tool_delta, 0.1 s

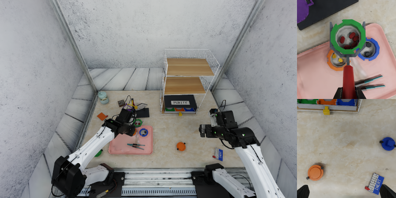R 341 653 338, 0 84 55, 100 0 0, 93. L -119 746 392, 19 89 42, 92 -1 -40, 14. Camera 890, 0 75 66, 100 0 0

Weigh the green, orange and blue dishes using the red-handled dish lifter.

R500500500500500500500 L503533507494501511486
